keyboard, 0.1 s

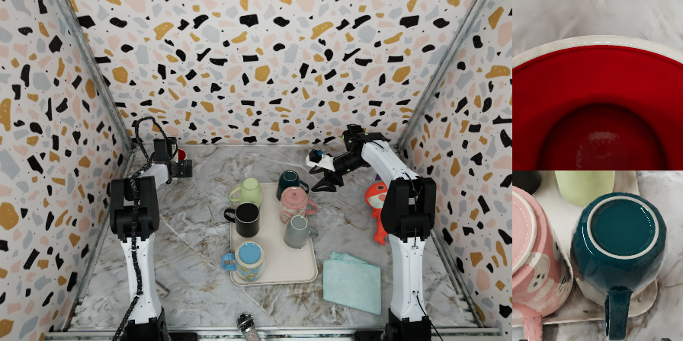R 204 763 597, -71 70 2, 2 -1 100, 72. L -302 855 723, -5 74 67, 100 3 4, 94. Camera 882, 1 77 64, 100 -1 0

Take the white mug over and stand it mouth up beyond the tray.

R> a2 f6 w2 L> a1 f1
